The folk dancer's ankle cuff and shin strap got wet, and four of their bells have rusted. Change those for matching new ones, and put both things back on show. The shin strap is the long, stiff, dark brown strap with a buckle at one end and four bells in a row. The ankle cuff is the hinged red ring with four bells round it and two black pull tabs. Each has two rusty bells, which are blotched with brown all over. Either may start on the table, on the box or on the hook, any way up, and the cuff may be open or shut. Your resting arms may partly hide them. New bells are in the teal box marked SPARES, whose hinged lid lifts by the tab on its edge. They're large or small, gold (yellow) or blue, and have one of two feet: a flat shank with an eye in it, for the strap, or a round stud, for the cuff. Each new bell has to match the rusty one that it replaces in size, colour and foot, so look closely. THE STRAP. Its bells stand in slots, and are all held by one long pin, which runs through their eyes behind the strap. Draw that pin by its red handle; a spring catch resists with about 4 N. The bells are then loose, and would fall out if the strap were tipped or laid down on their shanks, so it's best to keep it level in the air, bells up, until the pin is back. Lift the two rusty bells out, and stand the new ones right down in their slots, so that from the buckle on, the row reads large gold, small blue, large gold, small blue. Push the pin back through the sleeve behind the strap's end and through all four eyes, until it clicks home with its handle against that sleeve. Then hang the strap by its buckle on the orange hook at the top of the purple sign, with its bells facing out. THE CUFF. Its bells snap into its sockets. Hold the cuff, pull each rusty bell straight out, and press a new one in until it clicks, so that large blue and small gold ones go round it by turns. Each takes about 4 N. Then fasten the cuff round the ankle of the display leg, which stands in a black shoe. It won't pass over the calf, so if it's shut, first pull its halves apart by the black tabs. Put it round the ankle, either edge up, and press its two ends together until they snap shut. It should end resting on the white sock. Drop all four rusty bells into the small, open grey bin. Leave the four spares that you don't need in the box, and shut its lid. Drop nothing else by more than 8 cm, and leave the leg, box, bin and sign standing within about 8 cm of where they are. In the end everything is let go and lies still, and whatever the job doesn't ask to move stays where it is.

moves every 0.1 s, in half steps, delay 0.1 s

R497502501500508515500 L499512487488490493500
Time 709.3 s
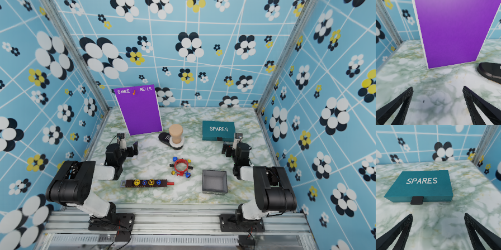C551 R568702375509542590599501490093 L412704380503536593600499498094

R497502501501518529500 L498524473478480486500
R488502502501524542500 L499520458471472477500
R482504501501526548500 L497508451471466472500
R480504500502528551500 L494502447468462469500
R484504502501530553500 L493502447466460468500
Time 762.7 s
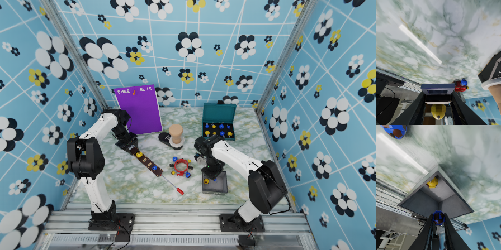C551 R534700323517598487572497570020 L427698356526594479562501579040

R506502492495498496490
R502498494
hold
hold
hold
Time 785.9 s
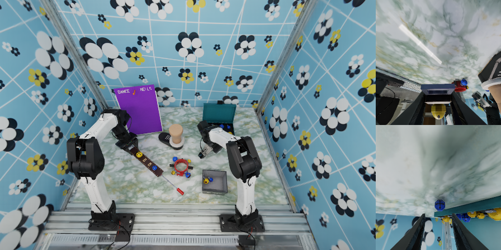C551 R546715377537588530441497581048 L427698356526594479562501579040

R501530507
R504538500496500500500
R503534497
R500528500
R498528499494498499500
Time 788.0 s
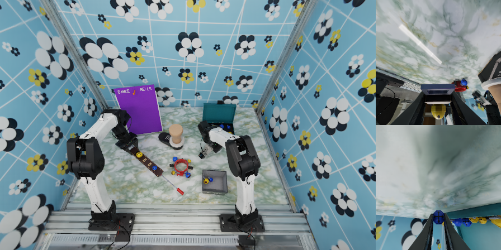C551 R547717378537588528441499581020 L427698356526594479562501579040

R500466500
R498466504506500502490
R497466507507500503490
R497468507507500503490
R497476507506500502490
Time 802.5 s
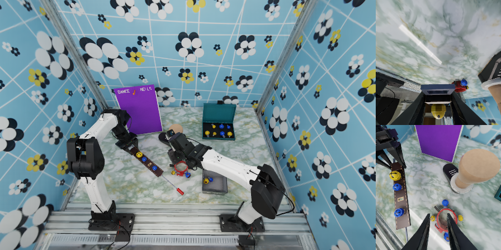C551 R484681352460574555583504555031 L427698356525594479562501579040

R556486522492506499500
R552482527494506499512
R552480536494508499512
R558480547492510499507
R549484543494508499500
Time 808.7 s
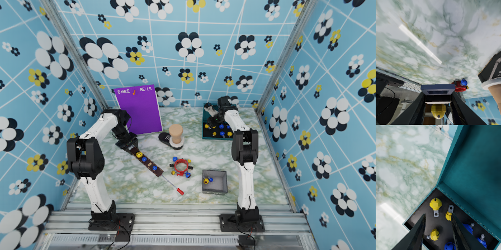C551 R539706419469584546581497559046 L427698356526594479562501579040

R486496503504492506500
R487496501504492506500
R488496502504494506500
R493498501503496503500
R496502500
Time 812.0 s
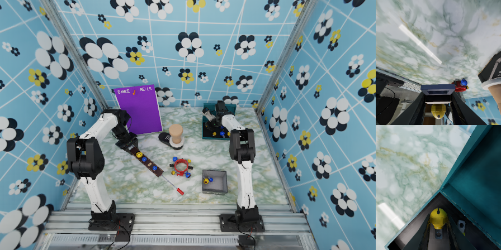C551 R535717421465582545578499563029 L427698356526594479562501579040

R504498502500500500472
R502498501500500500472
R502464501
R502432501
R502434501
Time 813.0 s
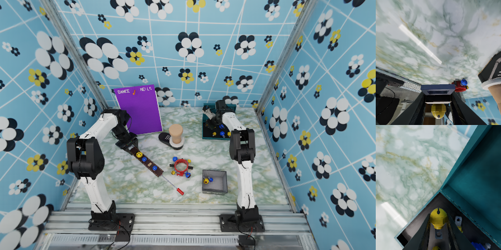C551 R535713421465583544578500562029 L427698356526594479562501579040

R502466505
R501468507506500501490
R502472505
R501478503
R501480503
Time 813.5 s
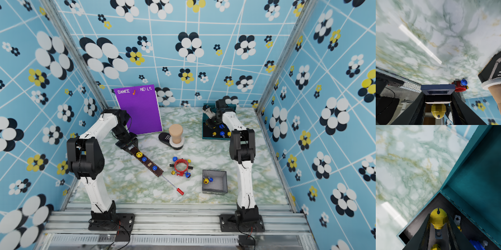C551 R535712421465583544578500562029 L427698356526594479562501579040

R501484503
R499492502
hold
hold
R500504500
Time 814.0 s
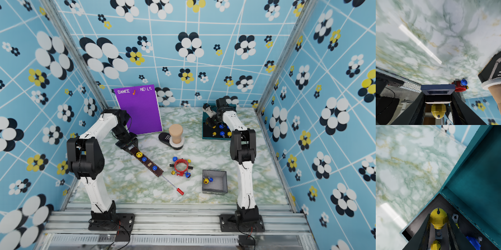C551 R535709421465582545578499562029 L427698356526594479562501579040

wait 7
R501490477503484499490
R500476454504468500490
R504476425504458500490
R514474412504456502490
R519484406504458502490
R517498405501458503490
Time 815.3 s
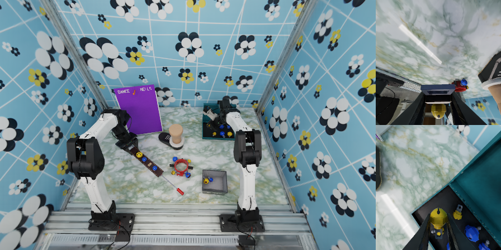C551 R537705412459581541567496574029 L427698356526594479562501579040

R512508401499458502490
R510512400498456504490
R505512424497466503490
R505512422497466503490
R509514414496466505490
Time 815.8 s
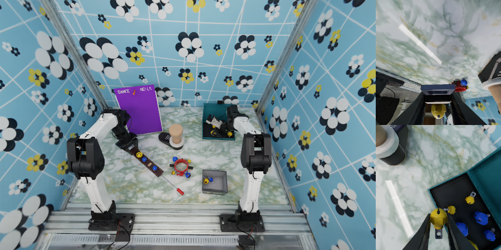C551 R541704397452581533549494587029 L427698356526594479562501579040

R513520394494462504490
R509514419493472506490
R508518421496470505490
R507524414496468505490
R512530403496466505490
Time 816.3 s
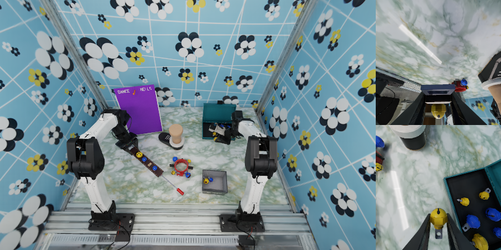C551 R544706384448581526533492594029 L427698356526594479562501579040

R515544410493468506490
R513556419493470506490
R504554434491476507490
R496550448488488508490
R492544464485498509490
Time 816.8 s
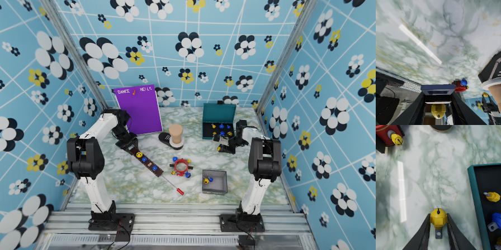C551 R549714372445582517518491598029 L427698356526594479562501579040

R489538469483502508490
R490530472483502508490
R491526475483502508490
R490526472483502508490
R490528472483502510490
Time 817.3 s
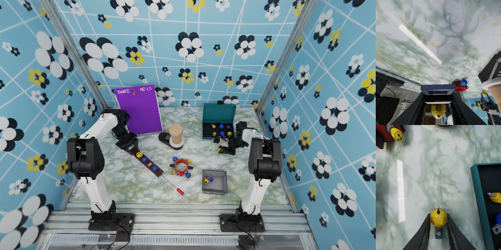C551 R549715372445582518517490598029 L427698356526594479562501579040

R491526470481502509490
R492524473483502508490
R494516478487502505490
R496508485492500503530
R499502493495500502530
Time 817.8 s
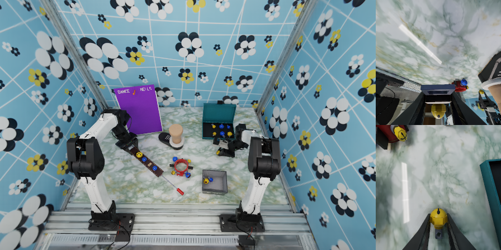C551 R548718369443581513518497598030 L427698356526594479562501579040

R499500497497500501526
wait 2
R500498504
R500498504
R508504501498502484500
R518508499494504469500
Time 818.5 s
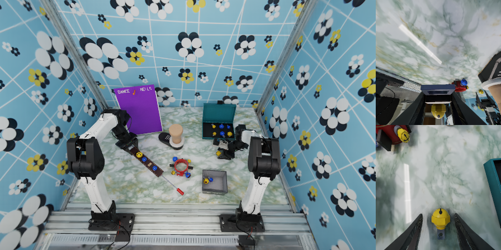C551 R547719368442581511518499598057 L427698356526594479562501579040

R520508498491504455500
R517502501491502444500
R516494503494502439500
R520492500494502434500
R526490496494502434500
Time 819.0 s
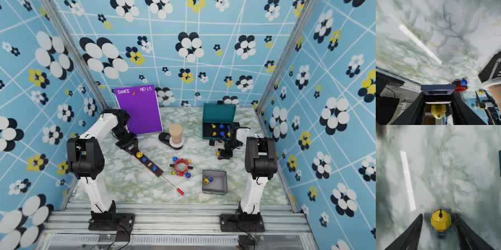C551 R548721367462592506519501598057 L427698356526594479562501579040

R526488496494502434500
R527486498493502436500
R525486502495502437500
R526490500495502437500
R527494494493502436500
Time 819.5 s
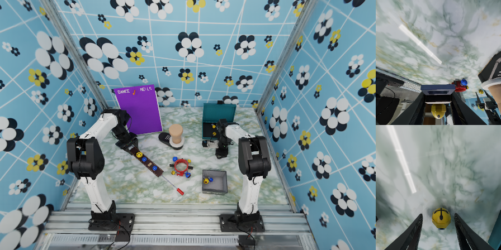C551 R548719367495600502518499598057 L427698356526594479562501579040

R527490494493502436500
R525486498494502434500
R524484500494500434500
R525482498494500434500
R514488504495498441500
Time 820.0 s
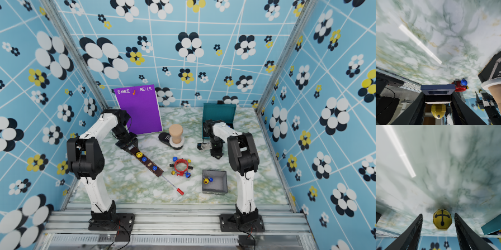C551 R547720367528596495518500598057 L427698356526594479562501579040

R504492511496494448500
R505490509499494462500
R512486503500494474500
R515484500503496484500
R516486503502496486500
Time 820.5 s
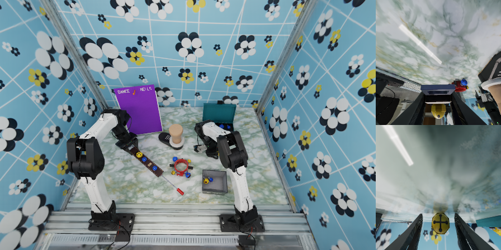C551 R546721368546589493517499599057 L427698356526594479562501579040

R514486504503496488500
R512486503503496488500
R509488504502496490500
R506490502501496492500
R501494503502496496460
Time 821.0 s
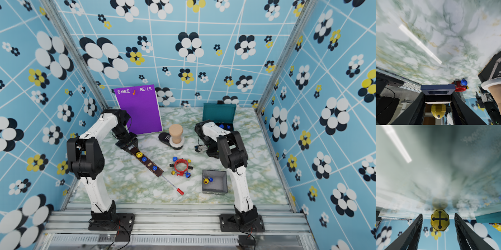C551 R548720368550586493516498599057 L427698356526594479562501579040

R498496504501498498460
R497498503502498501460
R497498501501500503472
R497500501499500502472
R497500501499500502472
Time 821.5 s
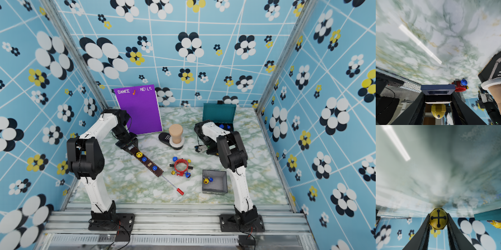C551 R548719368552585495515497599029 L427698356526594479562501579040

R497468501
R498436499
R499440497
R501456494
R502472490
R501478492
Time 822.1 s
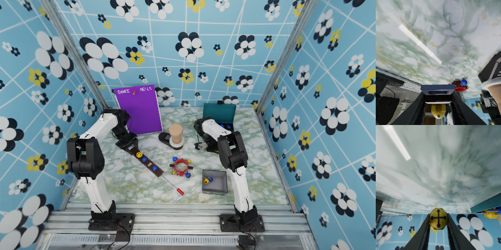C551 R548714369552585494515498599029 L427698356526594479562501579040

R499482497
R497488501
R497496501
hold
R497504501
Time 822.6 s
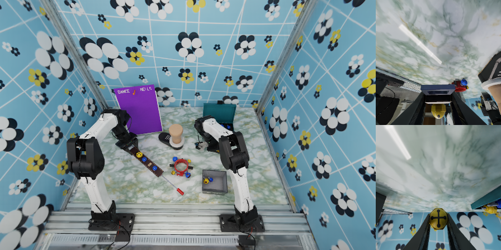C551 R548711368552585494515498599029 L427698356526594479562501579040

hold
hold
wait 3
R474500495505506513490
R446496490510512526490
R420486483516516538490
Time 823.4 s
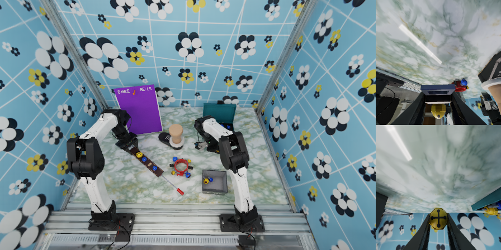C551 R546711368549587494516498599029 L427698356526594479562501579040

R409476478521516542490
R422480479516516538490
R424482480515516537490
R421486481515518537490
R429490482512516533490
